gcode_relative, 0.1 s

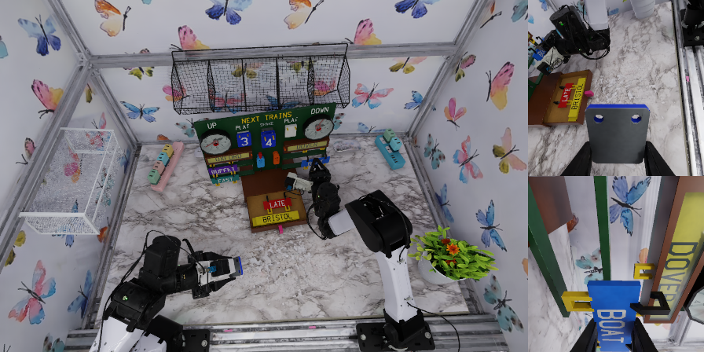R 526 -145 115, 100 0 0, 0 -1 100, 31. L 142 134 211, 30 -79 -53, -95 -18 -27, 43. Camera -89 36 945, 57 0 -82, -3 -100 -2

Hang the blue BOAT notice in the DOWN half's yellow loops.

T1 G91 G1 X3.5 Y0.4 Z0.3 A0.0 B0.0 C-0.2 S20.1
T2 G91 G1 X0.0 Y0.0 Z0.0 A0.0 B0.0 C0.0 S31.7
